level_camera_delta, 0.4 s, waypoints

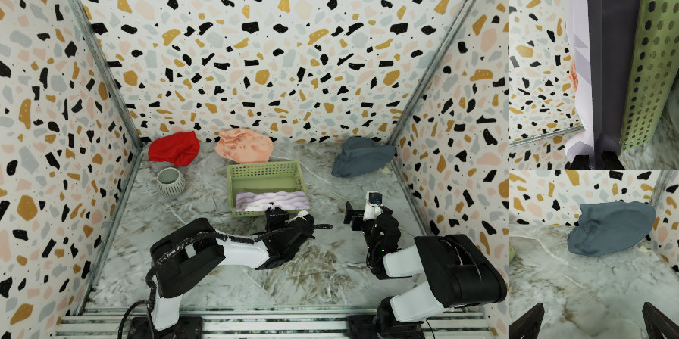R 378 770 489, 8 25 97, 100 -7 -7, 94. L 67 740 460, -11 27 96, 2 96 -27, 9. Camera 881, 1 77 64, 100 -1 0

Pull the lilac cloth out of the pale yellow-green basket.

R500500500 L458436459495496503491
